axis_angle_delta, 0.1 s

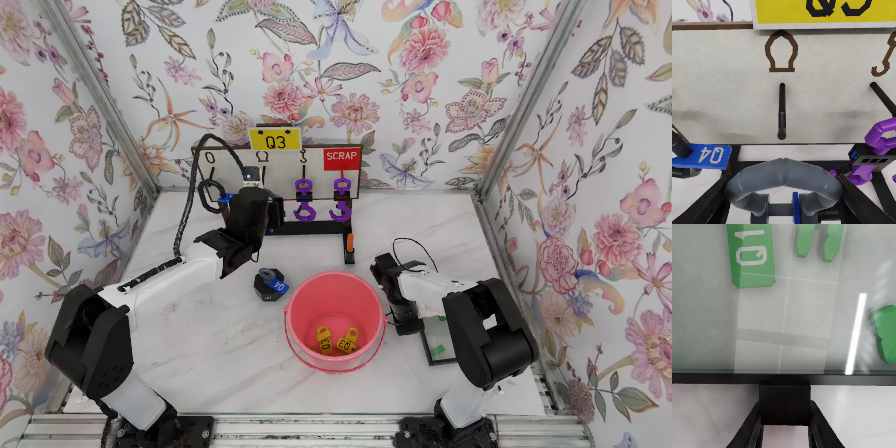R 250 -253 25, 5 -30 -95, -99 -12 -2, 31. L 463 124 263, 94 4 -34, 4 -100 -1, 75. Camera -130 -55 880, 64 0 -77, 0 -100 1

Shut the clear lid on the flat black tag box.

right position: -0.3 -0.2 -1.8; rotation: 0.29 0.62 -0.73 2.3; gripper: 2.7
left position: 0.0 0.0 0.0; rotation: -0.49 -0.87 0.01 0.1; gripper: 3.3
